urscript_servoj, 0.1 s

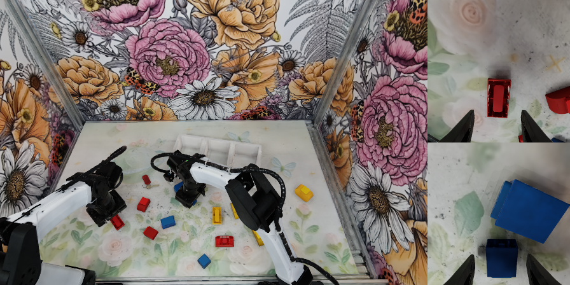R joints 45 127 96 -51 -2 -13, 319 18 21, 7 12 -99, 84 -54 0, 58. L joints -11 81 48 -53 -7 -56, 235 278 66, 11 9 -99, 71 -71 1, 52. Camera -146 -68 885, 65 0 -76, -1 -100 0
servoj([0.7769, 2.2213, 1.6732, -0.8840, -0.0385, -0.2246]) # right
rq_move(97) # right
servoj([-0.1940, 1.4077, 0.8452, -0.9237, -0.1148, -0.9694]) # left
rq_move(111) # left

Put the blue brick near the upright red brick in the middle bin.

servoj([0.7743, 2.2256, 1.6838, -0.8904, -0.0389, -0.2271]) # right
rq_move(215) # right
servoj([-0.1934, 1.4276, 0.7973, -0.8515, -0.1131, -0.9364]) # left
rq_move(97) # left
